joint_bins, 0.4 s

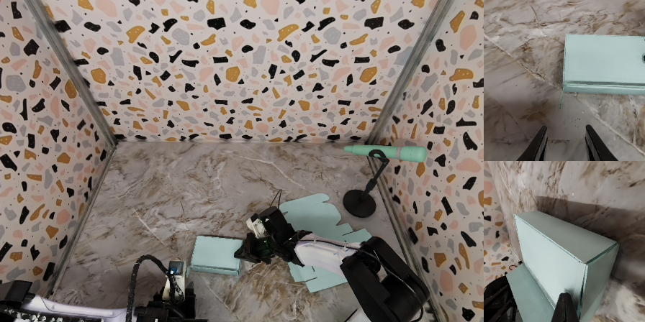R joints 37 95 41 1 -38 53, 225 -6 53, 1 77 -63, -3 -63 -77, 0. L joints -90 67 34 -54 -47 -87, 120 141 88, 74 -4 -67, -4 -100 1, 35. Camera -74 -29 859, 65 2 -76, 2 -100 -1

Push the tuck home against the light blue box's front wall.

128 128 127 130 128 128 0 153 128 111 172 132 162 93
